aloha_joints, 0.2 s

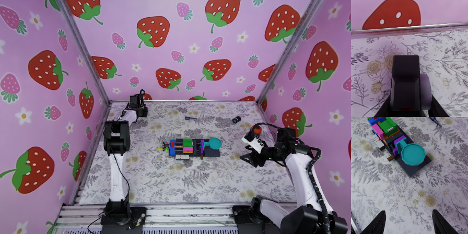R joints -18 61 52 -63 -39 -63, 231 -272 182, 42 52 -74, 77 -63 -1, 63. L joints 0 138 106 -13 3 4, 625 289 45, 70 -7 -71, -10 -99 -1, 44. Camera -123 66 883, 64 0 -77, -1 -100 0
[-0.006, 2.415, 1.849, -0.229, 0.059, 0.077, 0.48, -0.313, 1.073, 0.916, -1.107, -0.674, -1.096, 0.68]

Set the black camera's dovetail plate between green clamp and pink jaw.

[-0.053, 2.319, 1.886, -0.285, 0.017, 0.032, 0.00, -0.313, 1.073, 0.916, -1.107, -0.674, -1.096, 0.68]
